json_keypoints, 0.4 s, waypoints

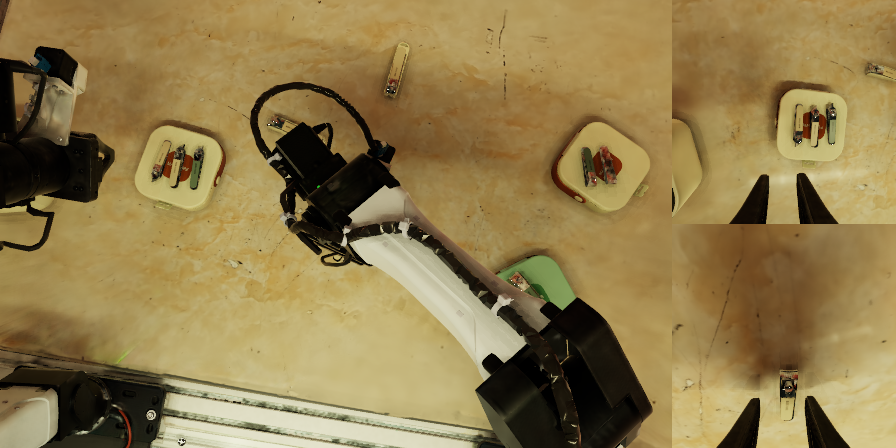R 270 8 25, 2 1 -100, -29 -96 -1, 32. L 299 310 143, 42 -11 -90, -3 -99 11, 19. Camera 150 0 767, 18 3 -98, 16 -99 0
{"right": {"points": [268.0, 6.2, 145.4, 277.2, 32.4, 25.8, 262.4, -17.3, 25.1]}, "left": {"points": [248.4, 322.4, 251.3, 298.2, 290.2, 145.2, 299.3, 329.0, 141.1]}}

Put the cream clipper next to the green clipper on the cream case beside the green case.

{"right": {"points": [266.2, 4.9, 134.4, 272.7, 29.8, 14.3, 257.6, -20.4, 14.5]}, "left": {"points": [264.1, 344.7, 255.1, 292.4, 322.3, 139.0, 292.4, 361.8, 138.1]}}
